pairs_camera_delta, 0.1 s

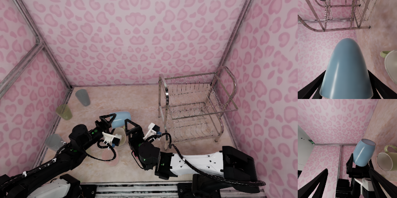R -89 129 688, -50 -65 57, 4 65 76, 94. L -179 112 789, 64 -51 57, -9 69 72, 83. Camera 875, -2 -64 -76

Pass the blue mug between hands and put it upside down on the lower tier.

L: position x=+4 y=-21 z=-42 rotation rx=+12.7 ry=+0.8 rz=-0.3 grip=-41
